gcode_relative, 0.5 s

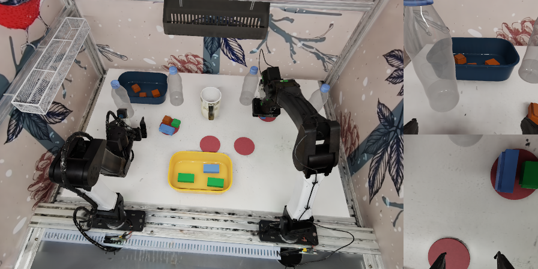R 436 -208 126, 29 9 -95, 10 -99 -7, 44. L 372 315 116, 97 9 -22, 9 -100 -2, 91. Camera -192 -7 946, 53 3 -85, 7 -100 1

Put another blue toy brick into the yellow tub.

T1 G91 G1 X46.1 Y-23.8 Z-18.1 A-2.2 B1.4 C-6.0 S45.4
